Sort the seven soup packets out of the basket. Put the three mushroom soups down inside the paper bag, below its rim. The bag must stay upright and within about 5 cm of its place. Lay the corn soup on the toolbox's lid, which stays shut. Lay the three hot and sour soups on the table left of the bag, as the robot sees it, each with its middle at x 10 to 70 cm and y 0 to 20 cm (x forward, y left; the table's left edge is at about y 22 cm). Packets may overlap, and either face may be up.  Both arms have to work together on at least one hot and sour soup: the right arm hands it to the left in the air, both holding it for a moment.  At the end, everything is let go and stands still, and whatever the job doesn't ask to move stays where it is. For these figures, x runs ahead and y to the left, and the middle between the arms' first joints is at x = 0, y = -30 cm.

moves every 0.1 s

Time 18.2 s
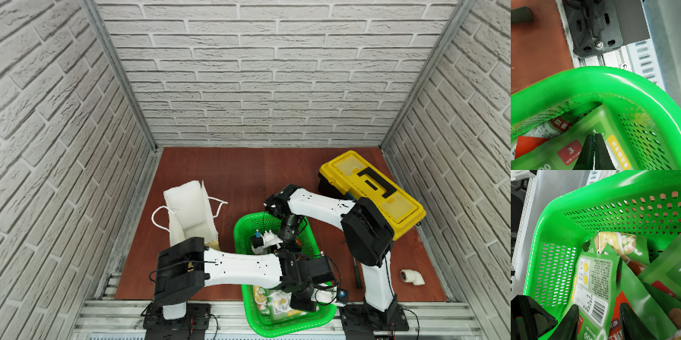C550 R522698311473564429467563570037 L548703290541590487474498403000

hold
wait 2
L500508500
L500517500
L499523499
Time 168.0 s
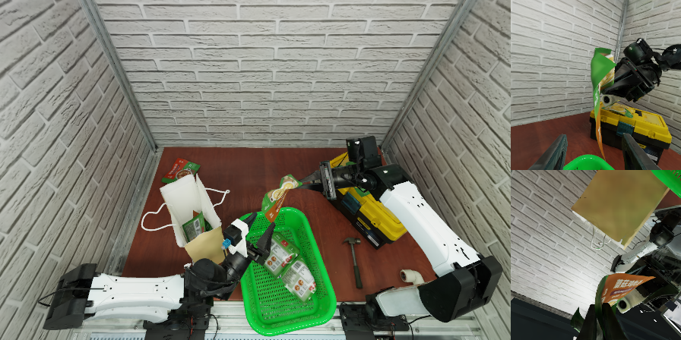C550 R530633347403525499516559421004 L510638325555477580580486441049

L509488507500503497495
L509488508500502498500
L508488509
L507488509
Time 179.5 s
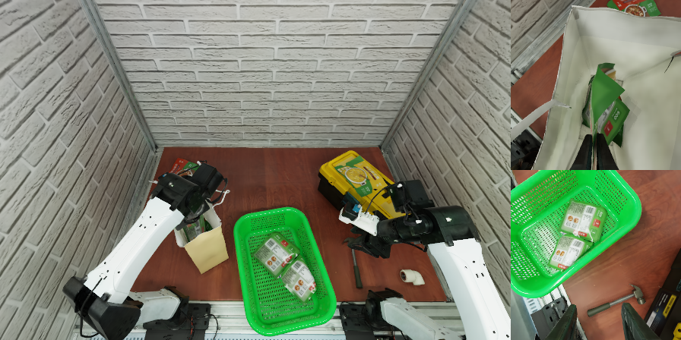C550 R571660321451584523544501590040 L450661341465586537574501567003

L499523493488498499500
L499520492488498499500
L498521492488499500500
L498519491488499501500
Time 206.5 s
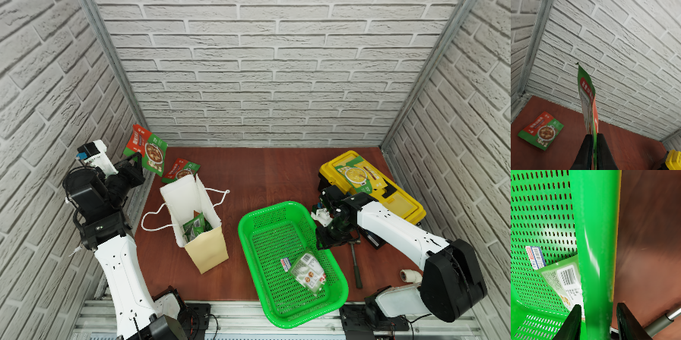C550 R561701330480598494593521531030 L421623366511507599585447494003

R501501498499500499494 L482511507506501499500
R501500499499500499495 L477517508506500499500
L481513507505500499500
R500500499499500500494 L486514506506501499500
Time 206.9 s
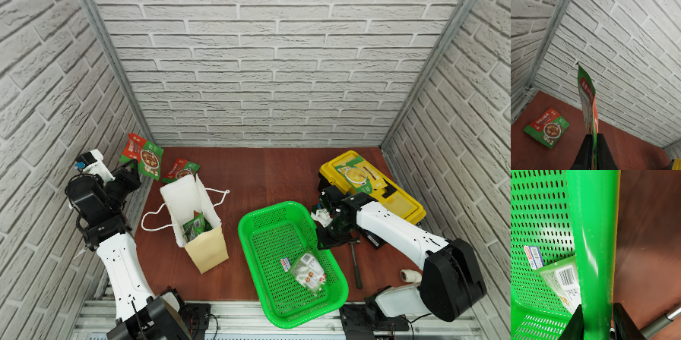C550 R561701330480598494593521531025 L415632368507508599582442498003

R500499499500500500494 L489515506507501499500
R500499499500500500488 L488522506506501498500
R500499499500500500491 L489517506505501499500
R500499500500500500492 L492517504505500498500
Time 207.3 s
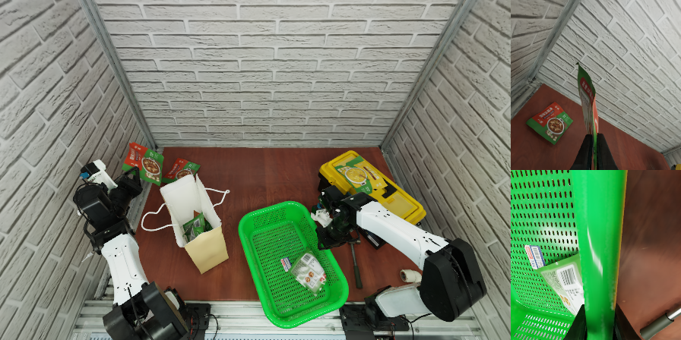C550 R561701330480598493593521531019 L410644370506508600576436501003

R500499500500500500494 L495517503506500498500
R500499500500500500494 L495525503505499496500
R500499500500500500504 L495519504504500496500
L498519503504499495500
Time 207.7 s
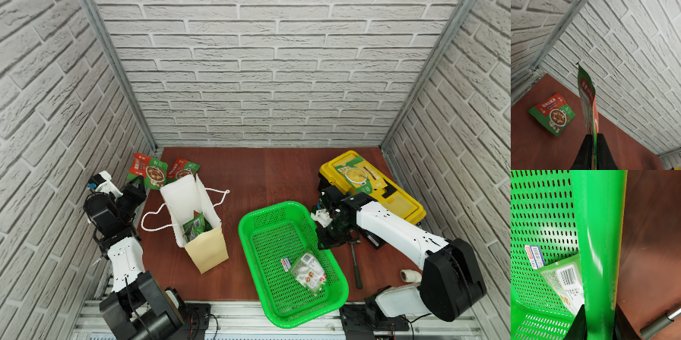C550 R561701330480598493593521531019 L409656371505509599570429503003

L500518503504498493500
L501526502503497491500
L501518502503498493500
L502518502502498491500
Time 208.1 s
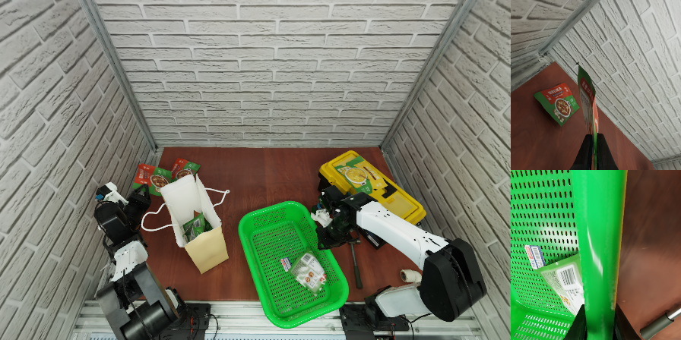C550 R561701330480598493593521531019 L410667371501512599560421509003

L503518502502497488500
L503515502502498490500
L503521501499496487500
L502521500498495485500
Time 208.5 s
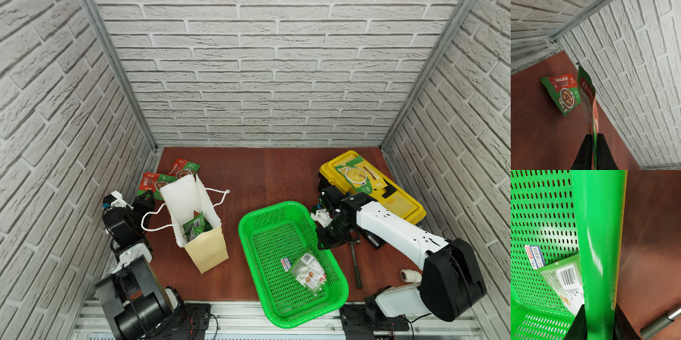C550 R561701330480598493593521531019 L411677370499517599547413515003

L503525500497493482500
L503530499496492479500
L502529499495491479500
L501526498495490479500
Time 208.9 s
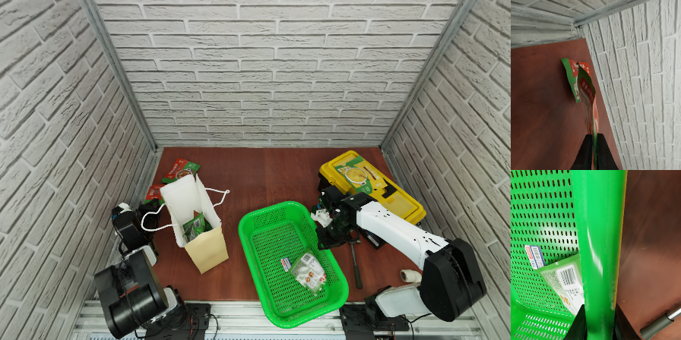C550 R561701330480598493593521531019 L413689369495527596524407527003

L500524499495490480500
L500525498495490479500
L499518499497493485500
L499515500499495491500
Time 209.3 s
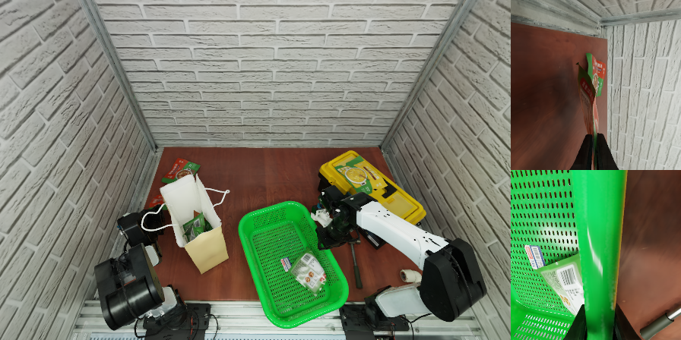C550 R561701330480598493593521531019 L413697368491535593504406535003

L500513501501498495500
L501513502501499497500
L501509502
L500502504505501502500
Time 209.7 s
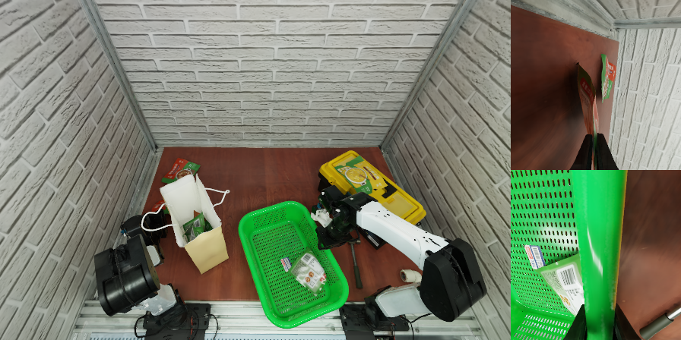C550 R561701330480598494593521531019 L413703367490538592496408538003

L500501504505502502500
L501503503504502502500
L501505502503502502500
L502507501502502501500
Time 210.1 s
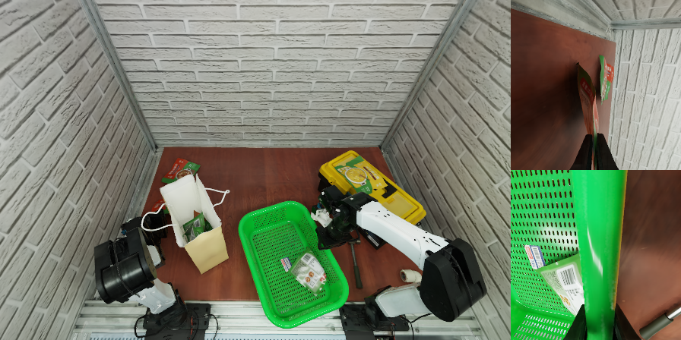C550 R561701330480598494593521531019 L412704368489535593498406535003

L502507501
L502506500
L503505499
L503505499
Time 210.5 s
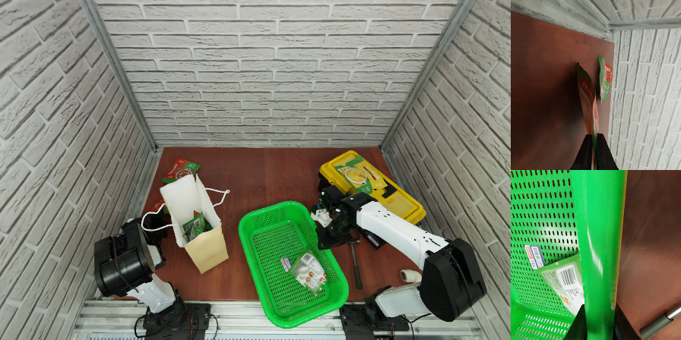C550 R561701330480598494593521531019 L412705368489534593498406534003

L503505499
L503505499
L503504499
L502504499
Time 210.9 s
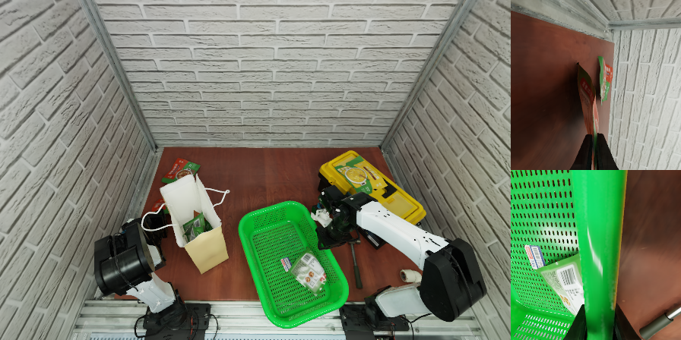C550 R561701330480598494593521531019 L412705368489534594498406534003

L502504499
L502504499
L503503499
L503503499
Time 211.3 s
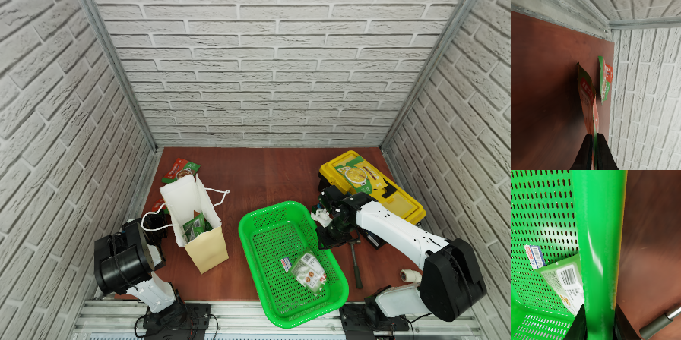C550 R561701330480598494593521531019 L412705368489533594499406534003

L503503499
L502503498
L502503499
L501503499
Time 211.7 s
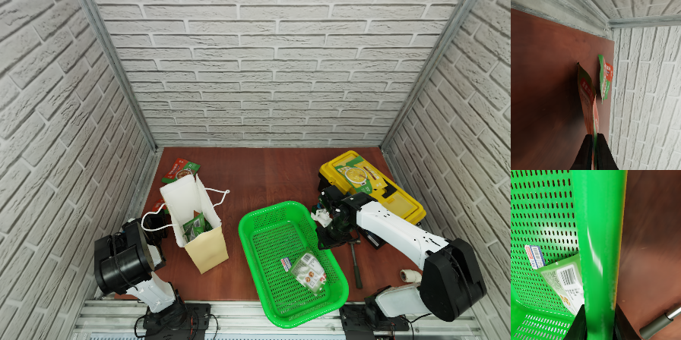C550 R561701330480598494593521531019 L413705368490533594499406533003

L501503499
L500503499
L501502499
L501502499
L500502499
L500502499
L500502499
L501502499
L500502499
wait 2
R497500495500502500500 L501501499499500500520
R494500489500504500500 L501501499499500500520
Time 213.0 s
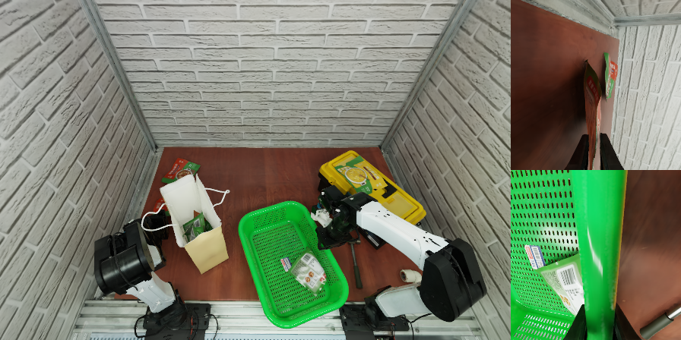C550 R561701330480598494593521531019 L413707368491536593498407536009

R491500484500506500500 L499496501501500501521
R491501481500507500500 L494484507506499504508
R491503480499509501500 L494476499507500505500
R491504481499510501500 L496472490506500505500
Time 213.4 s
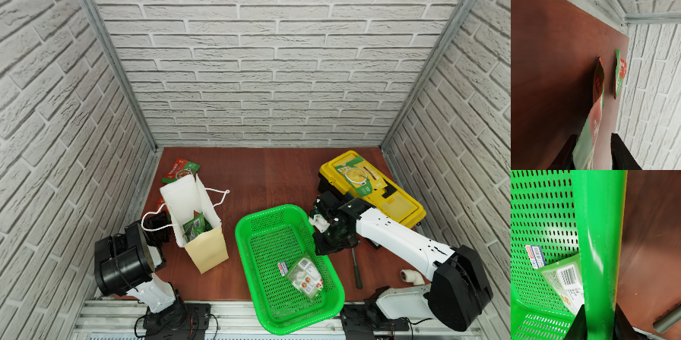C550 R558700324481598495594520527019 L415708366493540591496408540029

R491504483499510501500 L498470479504501504500
R490504484500510501500 L500477471
R494505490500508501500 L501476476
R497505494500506501500 L503473484499501500500
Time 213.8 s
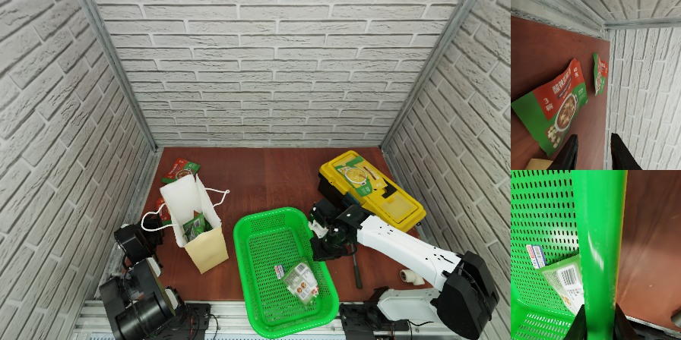C550 R555700320481598496596519521019 L413698359490534594499406534029

R499505498500504501500 L503472491
R499505499 L504470495500508503500
R500505499 L505469495500514507500
R500505499500501501518 L509466494501520511500
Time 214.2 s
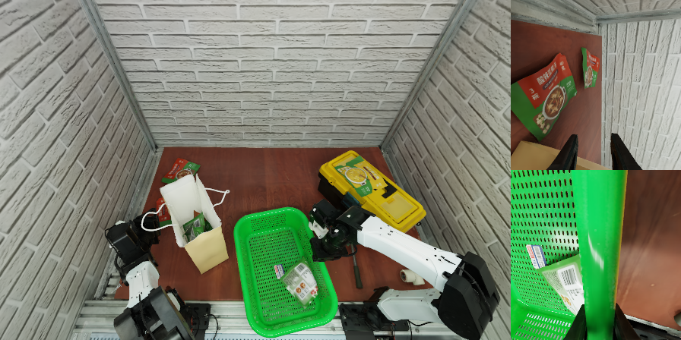C550 R555700320481598496596520519019 L414688356494533594502406533029

R500504499500501501518 L513462495502523513500
R500503500500500500522 L514456498502525515500
R501502500501500499511 L514453499501525516500
R501502500500500499506 L511464500501520513500
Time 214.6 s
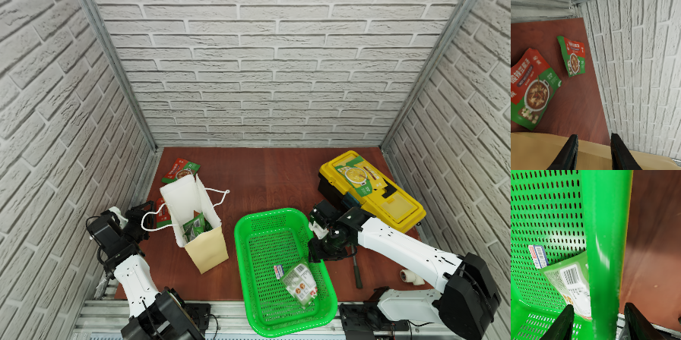C550 R554700320479598496596521518046 L416675356510532594520407530029

R504490500 L510464501500519513500
R507478501 L509464501497520513500
R510464502 L508454502497521517500
R510453503 L509448502499522520500
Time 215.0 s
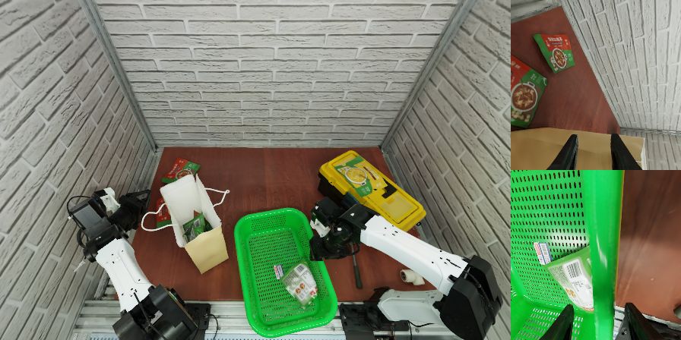C550 R555695320479598497596522517046 L418659358524535590540412524029

R513458501504493500500 L516455496499521519500
R516467497506486501500 L521463493498521518500
R515481494505486500500 L519477492498516513500
R514482496507484500500 L524478490499516513500
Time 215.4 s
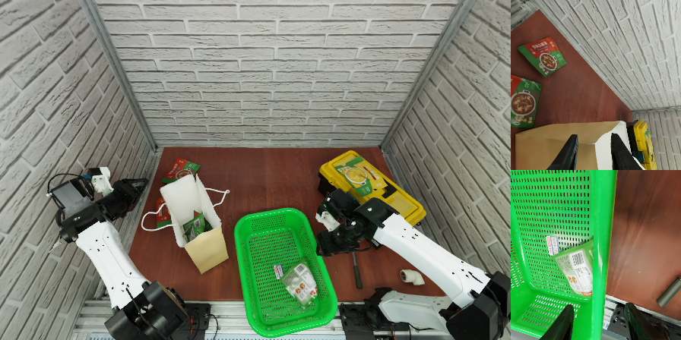C550 R558686320476597501594523525046 L421645357532541586558420517029

R512479499509481502500 L527477487500516514500
R510480501509484502500 L523478489501514512500
R510477501510482503500 L525476487502514515500
R509477500511480503500 L528479485502515515500
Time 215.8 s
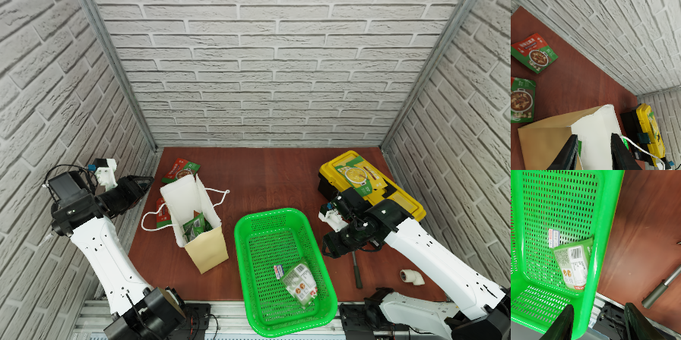C550 R562681320473596506589522540046 L429638354538544581569428507029

R508480500509482503500 L525482487502513514500
R508478500511481503500 L527482484503513515500
R508477499511479504500 L529484481503513517500
R506479499510482503500 L525486483503511515500
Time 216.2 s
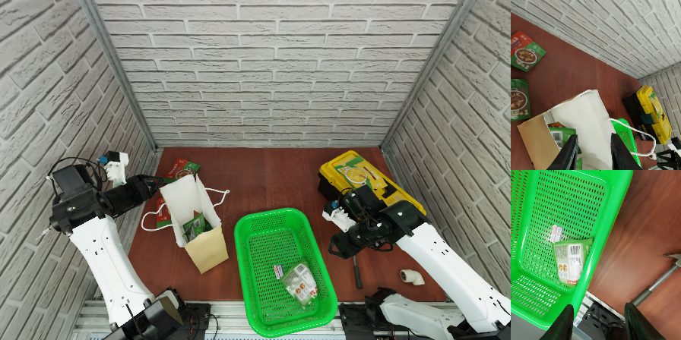C550 R565676321468594512581520555046 L438633350544548576577437495029

R506477499511480504500 L527486479504512517500
R507476498512479504500 L528489476504513518500
R506479499510482504500 L523492481503511515500
R505478497512480504500 L523495478504512516500
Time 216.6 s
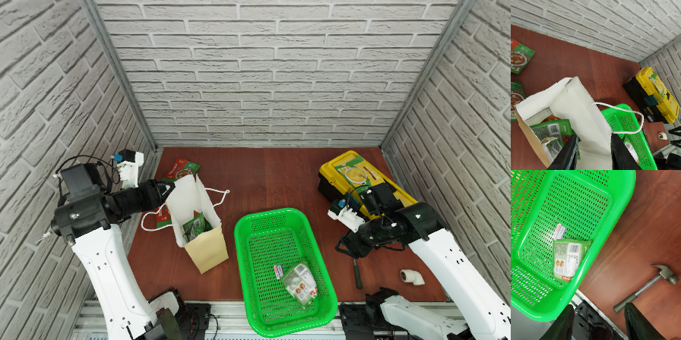C550 R567671321464592516573517567046 L447629344547551572583447483029

R504477496512478504500 L524499475505513516500
R504480497511482503500 L520501479504511514500
R503477497512481504500 L521503475505512515500
R503477496512479504500 L522508474505513516500
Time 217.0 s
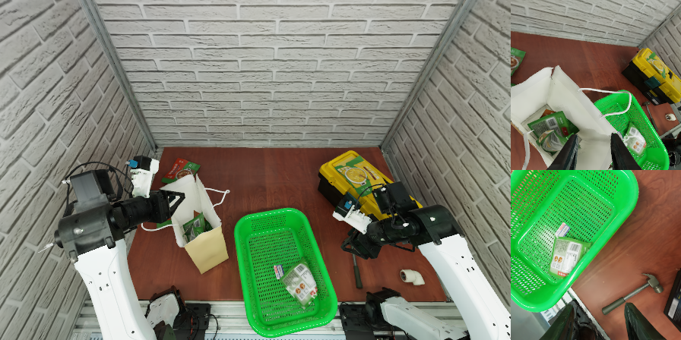C550 R570666321458588521560510579046 L456629335550554567586460468029

R503479496511481503500 L518509478504511514500
R501481495510482503500 L516513476504512514500
R499484494509483503500 L515516475504513515500
R499486495507487503500 L512515481503511513500
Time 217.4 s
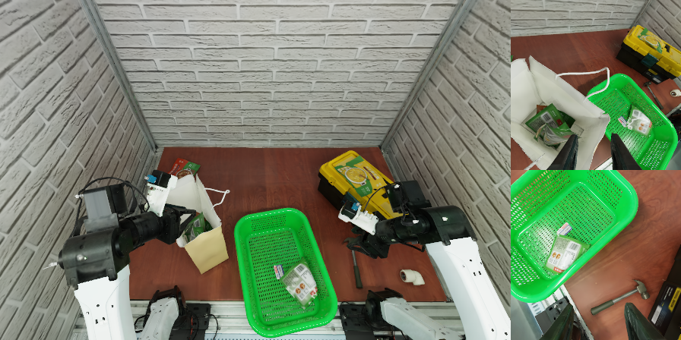C550 R572662321454586523549503587046 L464632325554557562584472453029

R497488496505490503500 L511517478503512514500
R496491496502493502500 L509517476504513515500
R497492497501496502500 L506514483503510512500
R497493498501497502500 L503515482503511512500
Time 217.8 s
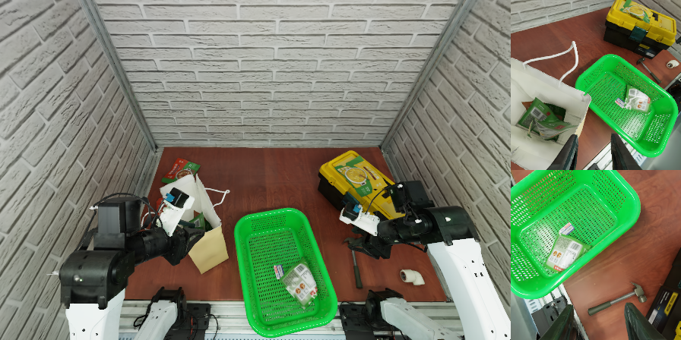C550 R572661321452585523545502589046 L469637316557562554577482439029

R497493499501497502500 L502516484503511512500
R498495499 L502515485503510511500
R499497500 L502513484503511510500
L498511489503507508500
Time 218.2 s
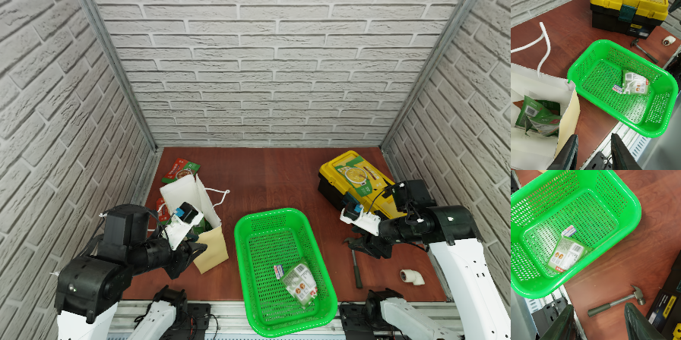C550 R571660321450584522543501590046 L471641310559567546568490428029

L497511491502506507500
L498510491503506506500
L499507493503506506500
L499506494503506505500
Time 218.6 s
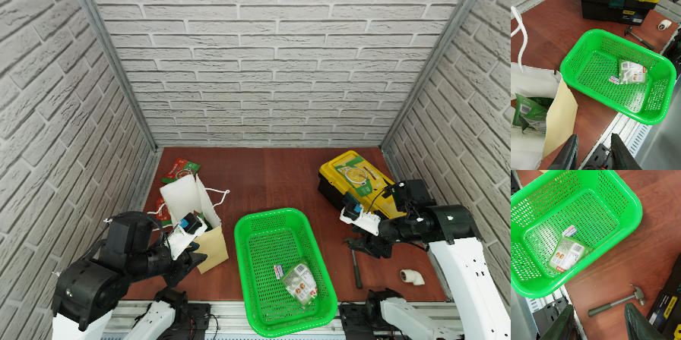C550 R571660321450584522542502591046 L472644305559569541561494421029

L498504498503503504500
L497505499502502504500
L498505497503503504500
L498505497503503503500
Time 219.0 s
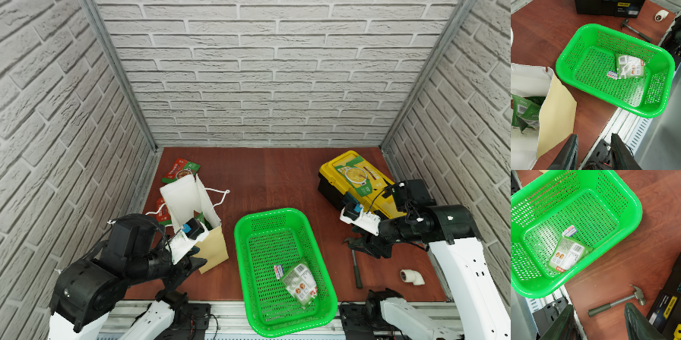C550 R571660321450584522542502591046 L472646303559571538557496418029

L498503500503501502500
L497500504502498501500
L498499506502498501500
L499499505
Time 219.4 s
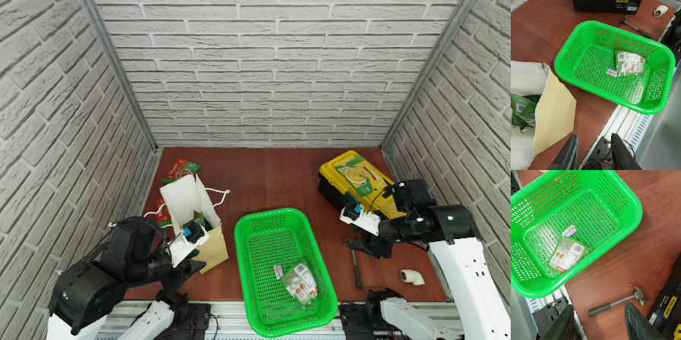C550 R571660321450584522542502591046 L471647303558572538557497418029

L500498504
L500498504
L500498504
L501498503
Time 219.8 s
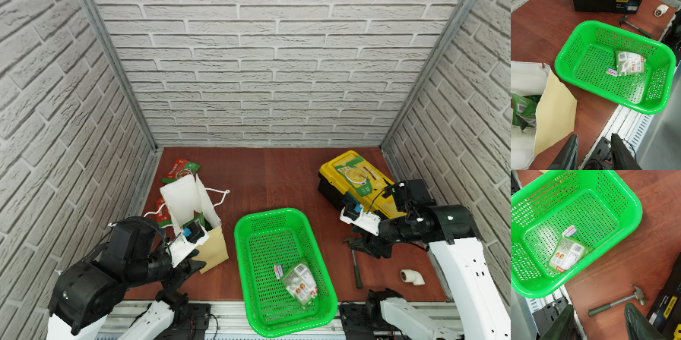C550 R571660321450584522542502591046 L471647303558572538557497418029

L501498503
L501498504
L500498504
L500499503
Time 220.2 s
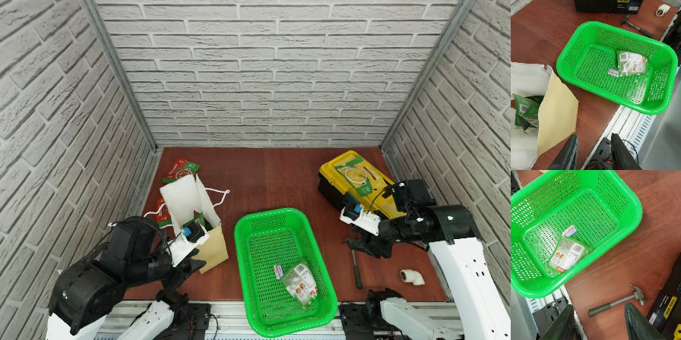C550 R571660321450584522542502591046 L471647303557572539558499418029

L501499501
L503499499
L503499498
hold
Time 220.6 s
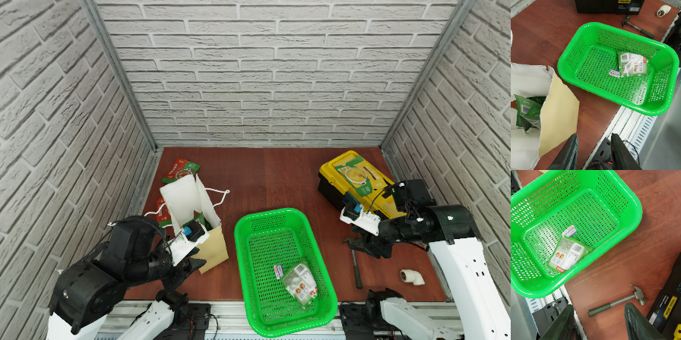C550 R571660321450584522542502591046 L471646304558571540557499418029

hold
hold
L511509502497502500495
L522517505495505500495
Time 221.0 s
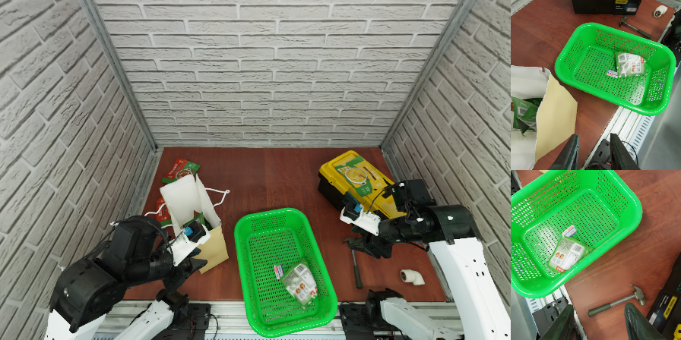C550 R571660321450584522542502591046 L473648302560572535552497415026

R498502500499498499500 L531525507494504501489
R496505501497496498500 L532525514496497502492
R495507501496495498500 L534522515498496501500
R496506500497495498500 L526514515500494499500
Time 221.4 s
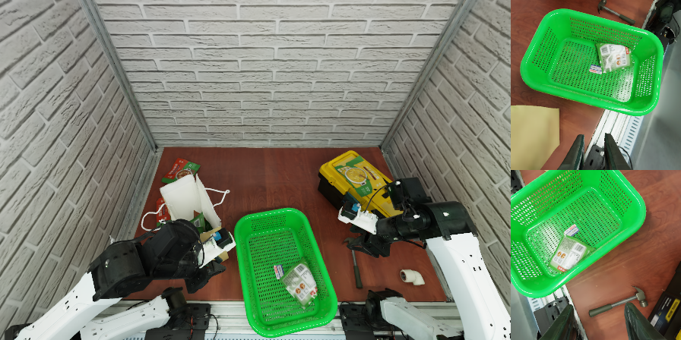C550 R570661321450585518540504591046 L484657302560577522544491410017

R494509500496493497500 L526513514501493499494
R491511500495490495500 L530514511502495500494
R489515500494487494500 L536518507501497501495
R492512501495490495500 L529515509501496501500
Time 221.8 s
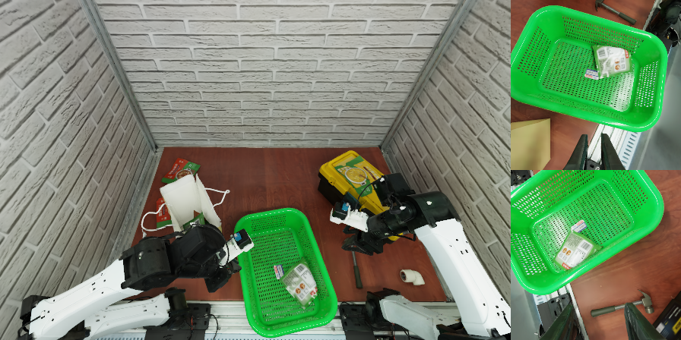C550 R567664321451587507532510594046 L494664303558579520544490411010

R493512501496490495500 L529514509502495500495
R491513500496489495500 L531514507503496500500
R489515500495487494500 L535517504503497500500
R491512501496489495500 L528514506503496500500
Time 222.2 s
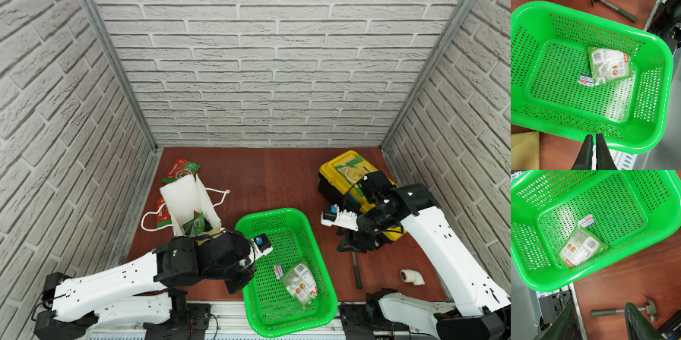C550 R563668322455589496523515596046 L505670303555582519544491411002

R492513501496489495500 L528514506503496500496
R490513501496488495500 L530514505503496500500
R488515500494486495500 L536518503503497501500
R491513500495488495500 L528516503503497501500
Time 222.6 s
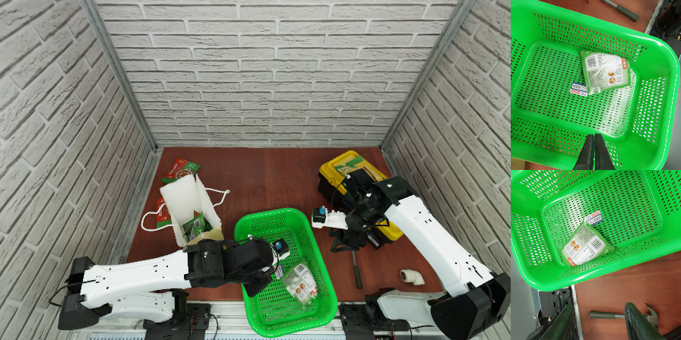C550 R560673323460590486513521597046 L515677303552583518545492411000

R491514499495488495495 L528515503503496500500
R490514497495487495495 L530514503504496499504
R488517497494486495500 L535519502504497500500
R492514497495488495500 L529514503504497500500
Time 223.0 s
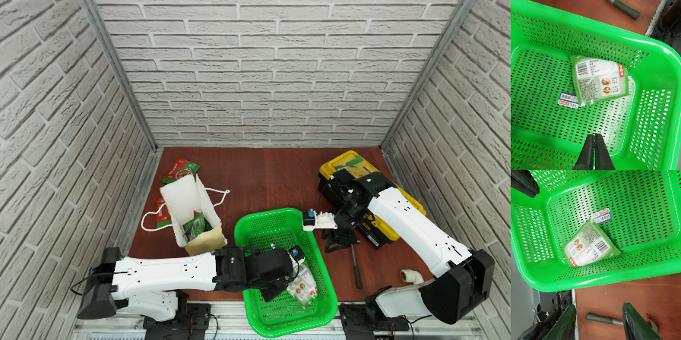C550 R556677323465591476503526596042 L524685301549585519545493411000

R491515496495488495500 L530511504504497499500
R490516495495487495500 L534508504504497498500
R487519494494485495500 L541510503504497498500
R491517495495487495500 L534507503504497498500
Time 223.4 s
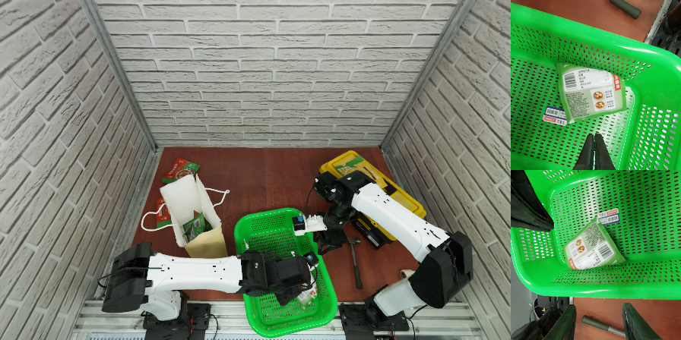C550 R552682323471591469495531595042 L533691301547586519546494411000

R490518494496487495500 L533507503504497498500
R489519493496486495500 L535507503505497498500
R486523492494484494500 L541510502505497499500
R490519493495487495500 L532508502504498499500
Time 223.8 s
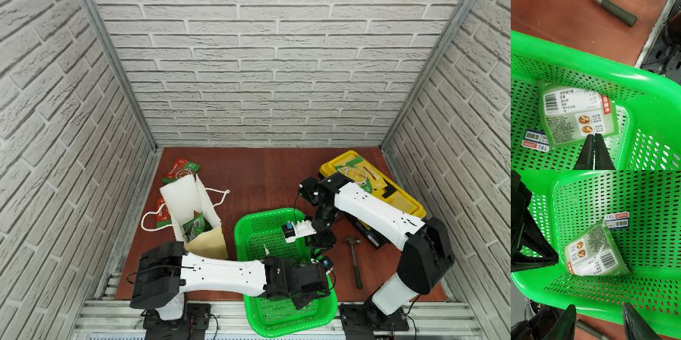C550 R547689322480590460483537591042 L545698299546587520546496412000

R487523492494485494500 L526510503504498499500
R483525490493483494500 L523513504504497499500
R484523491494484494500 L520511504504498499500
R482526490492483493500 L513516503504498499500
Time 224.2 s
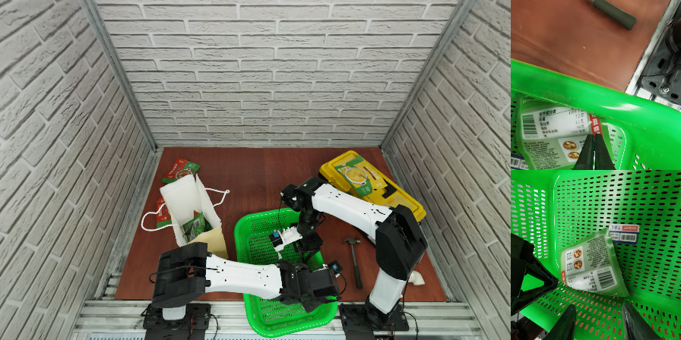C550 R540696321490588453472543586042 L551704299545587520547496412000

R481525489491481491500 L506517504504498498500
R478525488491479491500 L504517505504498498500
R483524484490480490500 L499520504503498500500
R495514484492485491500 L498515504503498501500
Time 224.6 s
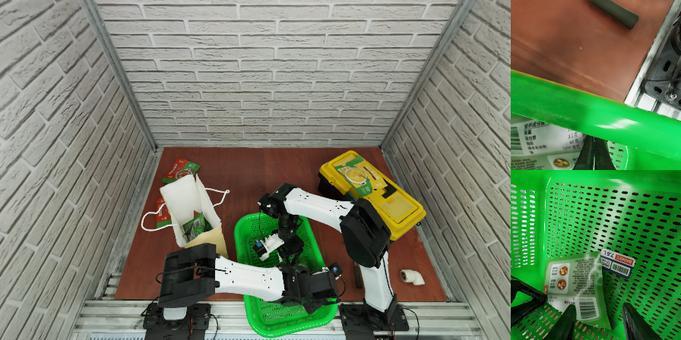C550 R530706320503585448460548578042 L552709299547586521547495412000

R504511484492489491500 L498512504503498501500
R510510484492491491500 L498511504503498501500
R512512484491492491500 L497513504503498502500
R512512484493493491500 L495512504503499503500
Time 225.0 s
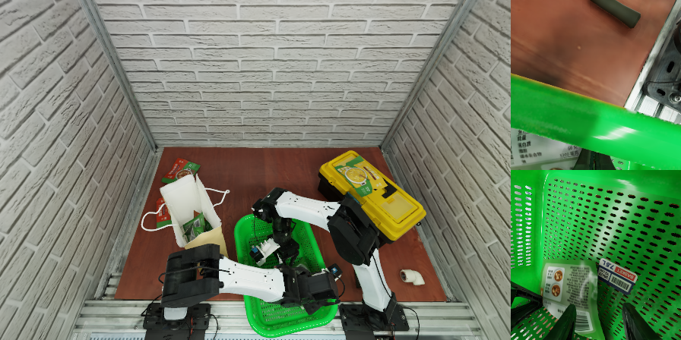C550 R529710318509583445457553573042 L553711299548585521547495412000

R512509485494495493500 L495509504503499502500
R513507485495496494500 L495506504503499502500
R514509485495496494500 L496505504503499502500
R514510485495496494500 L495505504503499502500
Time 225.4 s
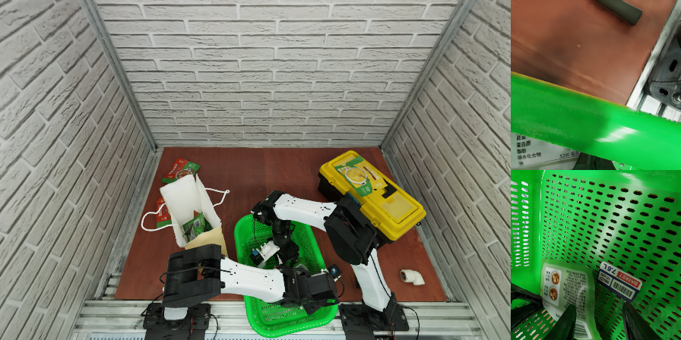C550 R529712317511583445457554572042 L553712299548585521547495412000

R513510485496496495500 L496504504503499502500
R512508486496497495500 L496505504503499502500
R512506487496497495500 L496504503503499502500
R510502489496497495500 L496504502
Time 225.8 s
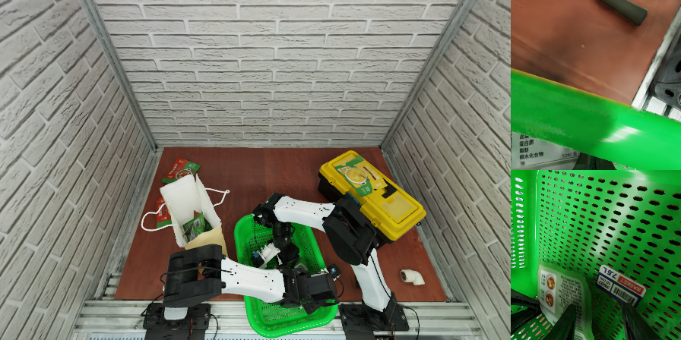C550 R530714317511583445456554572042 L553712300548585523548497412000

R511501489496497495500 L497503500
R511501488496497495500 L498502500
R511501488496497495500 L498502499
R510501489496497495500 L497502499
